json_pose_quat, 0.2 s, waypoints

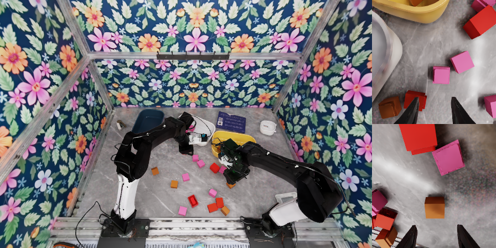R 195 -178 68, -1 0 -100, 53 -85 0, 52. L 351 23 77, 3 -38 -93, -100 -6 0, 45. Camera -152 50 875, 65 0 -76, 0 -100 0
{"right": {"position": [0.195, -0.178, 0.068], "rotation": [0.000, -0.962, -0.275, 0.003], "gripper": 0.052}, "left": {"position": [0.351, 0.023, 0.077], "rotation": [0.129, 0.716, -0.672, 0.141], "gripper": 0.045}}

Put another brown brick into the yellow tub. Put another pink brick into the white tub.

{"right": {"position": [0.189, -0.178, 0.065], "rotation": [0.002, -0.959, -0.284, 0.000]}, "left": {"position": [0.342, 0.015, 0.073], "rotation": [0.141, 0.704, -0.680, 0.148]}}
